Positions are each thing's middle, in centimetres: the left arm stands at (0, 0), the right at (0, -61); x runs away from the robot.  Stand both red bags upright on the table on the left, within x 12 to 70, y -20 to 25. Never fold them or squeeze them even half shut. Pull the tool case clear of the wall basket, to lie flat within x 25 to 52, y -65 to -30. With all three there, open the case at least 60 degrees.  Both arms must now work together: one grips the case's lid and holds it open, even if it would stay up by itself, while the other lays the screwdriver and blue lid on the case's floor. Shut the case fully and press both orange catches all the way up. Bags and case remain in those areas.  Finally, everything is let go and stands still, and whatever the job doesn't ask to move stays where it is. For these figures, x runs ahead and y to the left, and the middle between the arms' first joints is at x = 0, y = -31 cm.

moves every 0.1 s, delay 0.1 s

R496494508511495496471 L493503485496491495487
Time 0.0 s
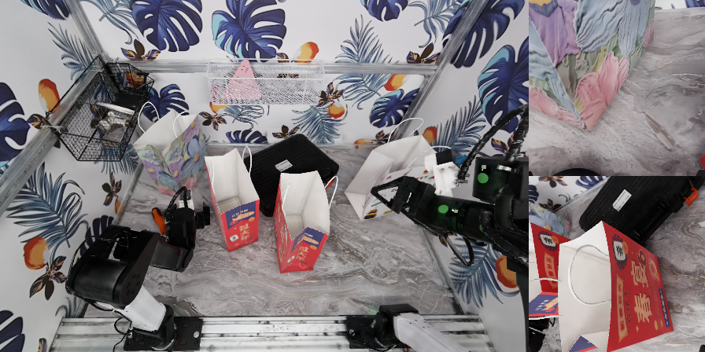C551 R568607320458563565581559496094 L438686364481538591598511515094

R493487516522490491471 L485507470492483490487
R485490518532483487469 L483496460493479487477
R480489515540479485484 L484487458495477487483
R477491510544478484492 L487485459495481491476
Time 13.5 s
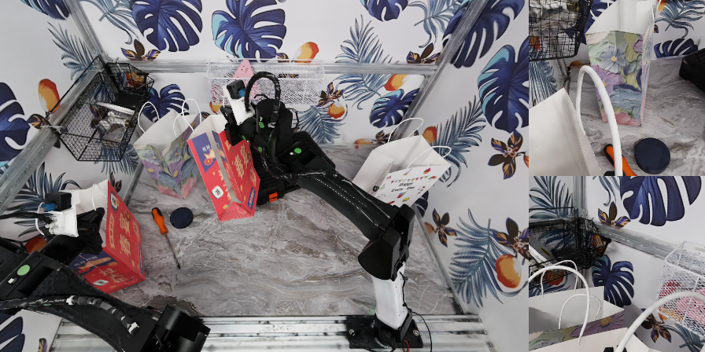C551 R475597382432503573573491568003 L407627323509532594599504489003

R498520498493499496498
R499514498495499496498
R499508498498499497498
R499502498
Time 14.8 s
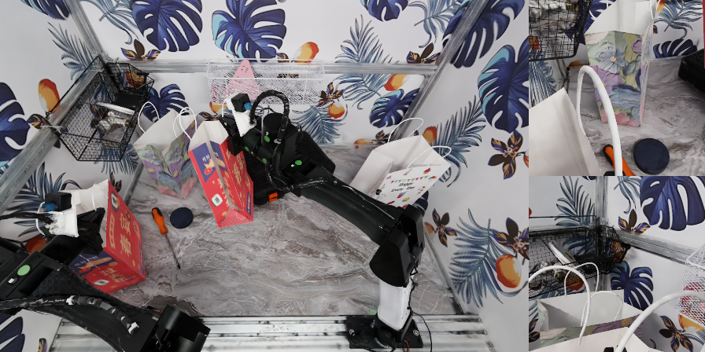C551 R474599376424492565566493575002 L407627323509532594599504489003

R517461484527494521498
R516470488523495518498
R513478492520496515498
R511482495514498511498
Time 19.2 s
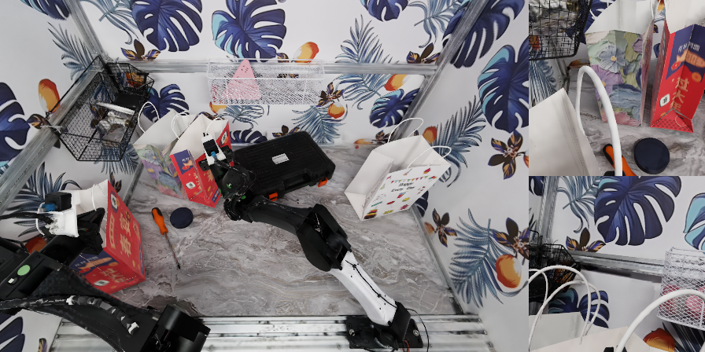C551 R458623387457458580590485540002 L407628323509532594599504489003

R497506499
R497506499
R496507499
R496508499
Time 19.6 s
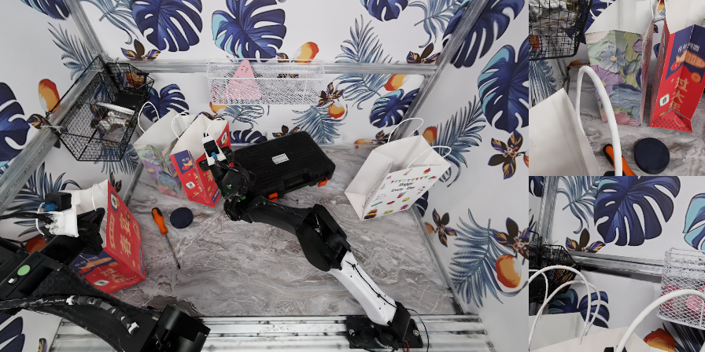C551 R459623387457458580590485540002 L407628323509532594599504489003

R496507500
R498503499
R499499499
R500496499
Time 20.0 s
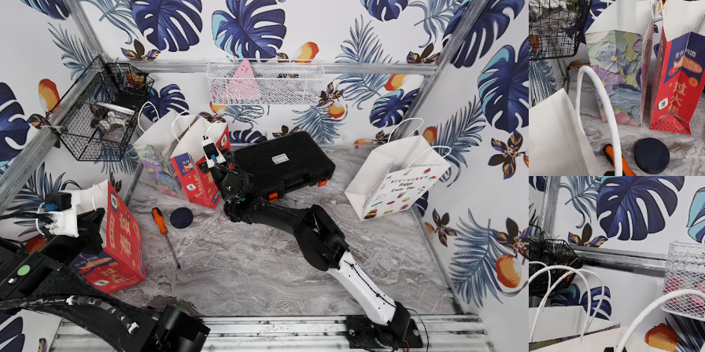C551 R458626387457458580590485541002 L407628323509532594599504489003

R500496499
R501497499
R501496499
R501497500
R501497499
R501497499
R501497500
R500497500
R500497500
R501497500
R501497500
R500498500
R500498500
R500498500
R501497500500500500517 L500500500500500500540
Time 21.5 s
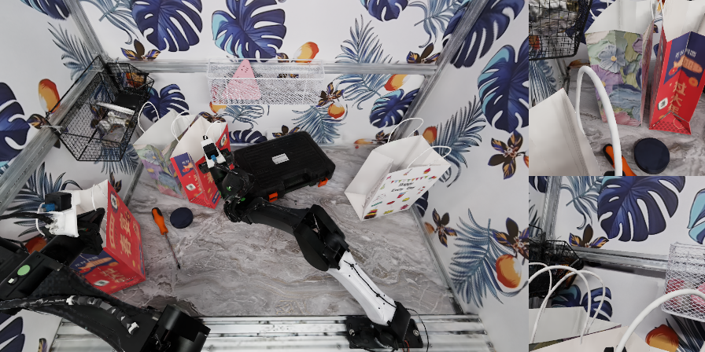C551 R458626387456458579590485541002 L407628323509532594599504489003

R500498500500500500517 L500500500500500500540
R500498500500500500512 L500500500500500500529
R500498500
R500498500
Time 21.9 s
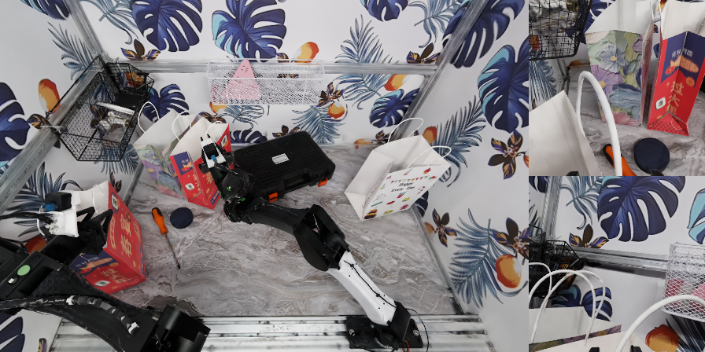C551 R458626387456458579590485541018 L407628323509532594599504489043

R500498500
R500498500
R500498500
R508496490500501501500 L504500489498497497500
R515493480501502502500 L508501477496493495500
R520507473496503497500 L504500468491485492500
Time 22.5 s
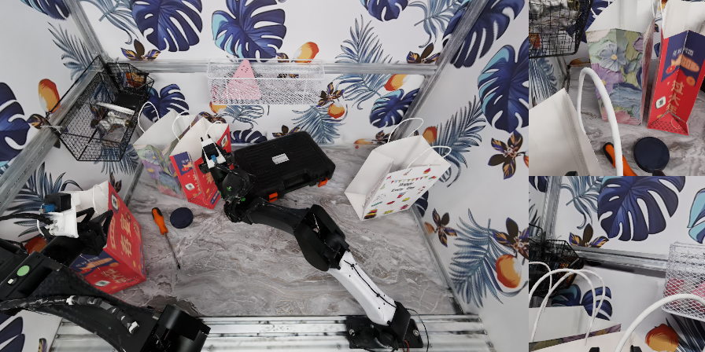C551 R458627386456459580590484541018 L406628322507533594600502492044

R521514470492504493500 L504497465486481490500
R527531475484506484530 L511498469478481488507
R532545484479508477530 L518502473471481485508
R538559492474508472523 L529499481470486485510
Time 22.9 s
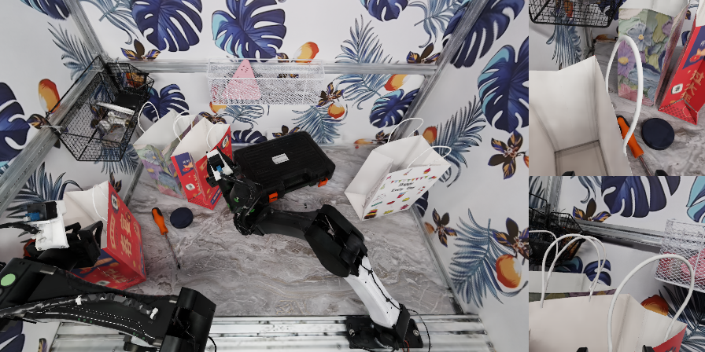C551 R465633378454473584588478541039 L406625312491545589599497512049

R540568496471506470507 L535496486471489485506
R540574497468503472500 L543495496478500488500
R541575498466501475500 L546497503485509490500
R542572497465501479500 L552508512493522493500
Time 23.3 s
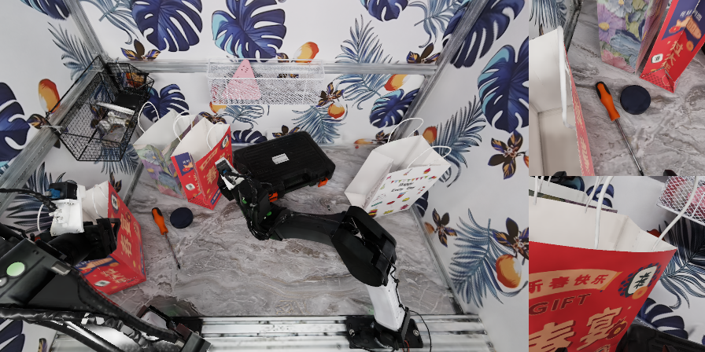C551 R476648375454508589582465545053 L419621312497564577599493510056

R542568492463500482500 L555514519499532495500
R544563485461501486500 L556523521505540502500
R547559481460503489500 L554525523511543507500
R552551478459507493500 L551527523519544513500
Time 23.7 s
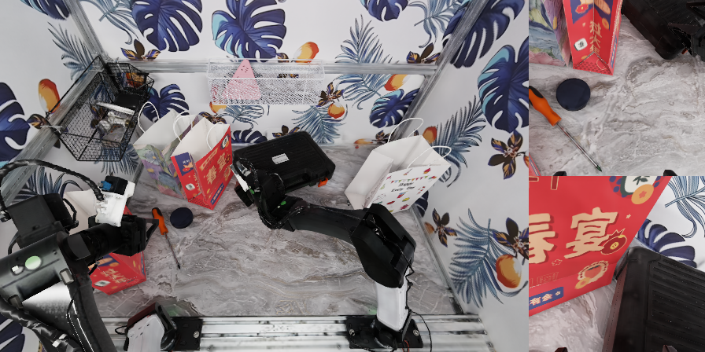C551 R488663375460543581577468555053 L438628316529567568595487472056

R555545477459511496500 L548526525525545518500
R553535482461516500500 L543529525530541521500
R550527488465519503500 L540529525534538523500
R540520494473518504500 L534528526535528522500
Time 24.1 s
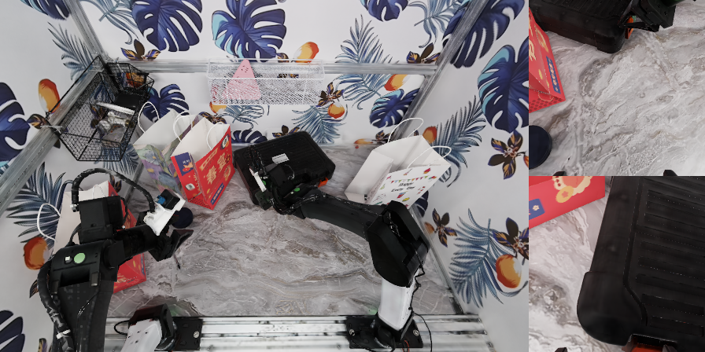C551 R505674372470572563582485555053 L455642320552563558571505430056

R531518497479515504500 L529524528535520520500
R517516495486510502500 L527521526529510511500
R508514494490505501500 L527520523523503503500
R503513494493503500500 L526517518512494490500
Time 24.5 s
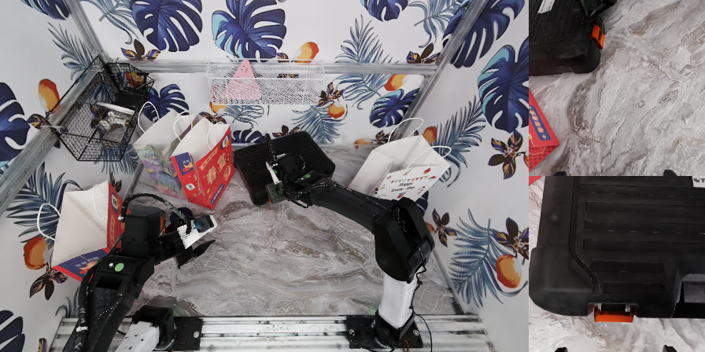C551 R514676374475581554590498544053 L467657323558559557547532418056

R502513495495501499500 L525514513502488480500
R502511498497501499500 L522513508493485474500
R502511499497501499500 L521515503487484471500
R501510499498501499500 L517514500487487476500
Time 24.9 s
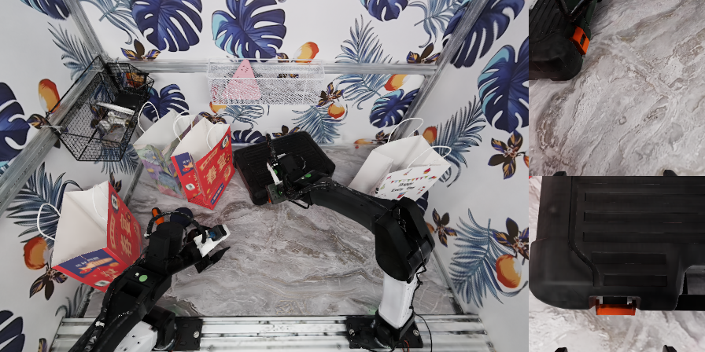C551 R514676373475582552590500543053 L475669322563553557555522419056

R501510498 L514513499489490481500
R501508499 L508501503495492487500
R502506499 L504495506499494492500
R501504499 L502490507502496495500
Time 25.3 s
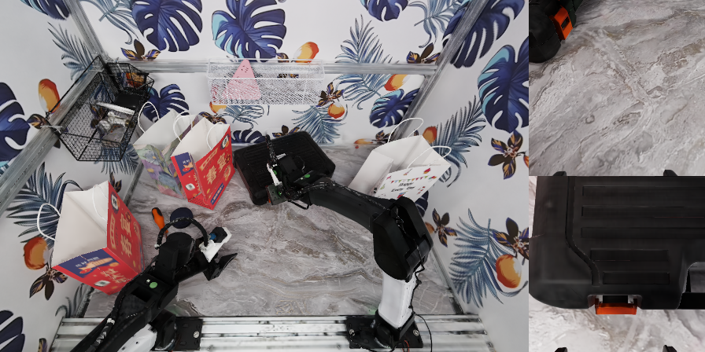C551 R514678372476583551590500543053 L479676320566551555563501422056

R501503499 L502491507503497497500
R501503499 L501492506503498498500
R501503499 L501493505503498498500
R501503499 L501494504503499499500
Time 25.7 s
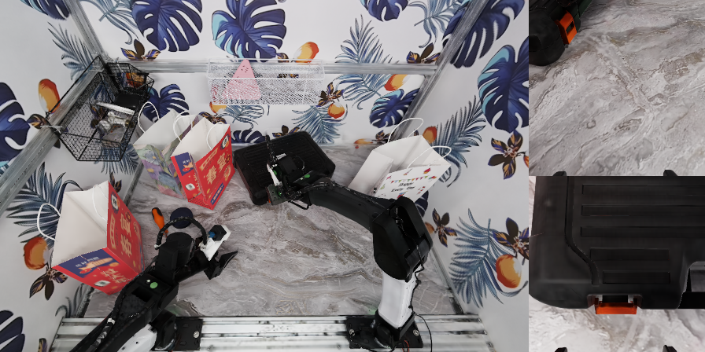C551 R514678372476583551590500543053 L479675321567549556565499424056

L501496503
L500498501
hold
hold
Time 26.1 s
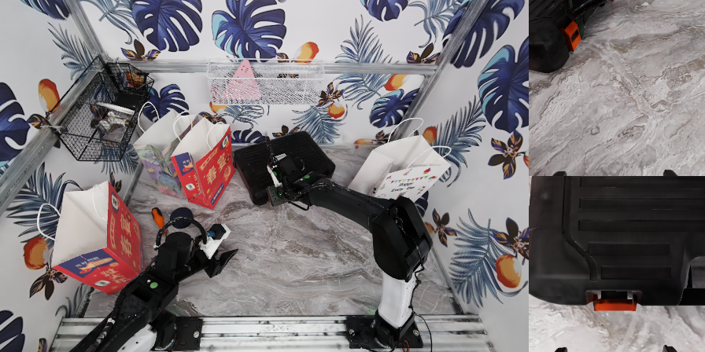C551 R515679372476583550590500543053 L480674322567547558566500424056

hold
hold
R498508502497500499500
R498516503494500497500
R495525509493500497500
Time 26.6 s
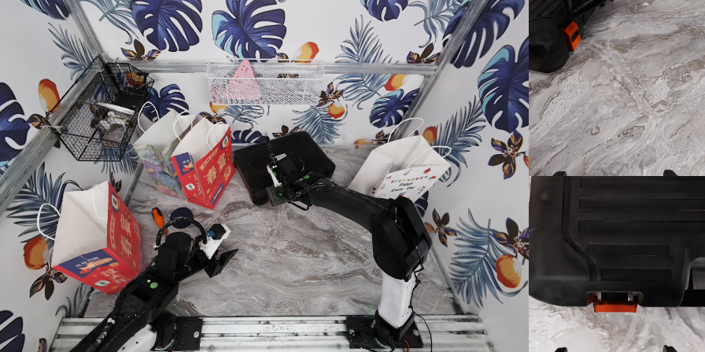C551 R514681372477584549590500543053 L480674322567547558566500424056

R493526513493500497500
R493520513495500498500
R494514513497500499500
R497510510
